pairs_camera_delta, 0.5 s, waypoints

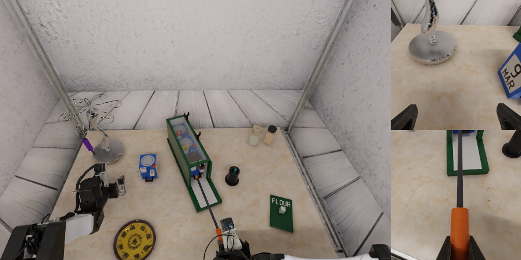R 92 372 690, -26 -1 96, 95 -18 26, 20. L -355 206 873, -7 -34 94, 100 -6 5, 94. Camera 863, 2 -69 -72

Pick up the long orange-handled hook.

R: position x=+4 y=+0 z=+1 rotation rx=+0.5 ry=+1.1 rz=-0.8 grip=-20 | L: position x=+0 y=+0 z=+0
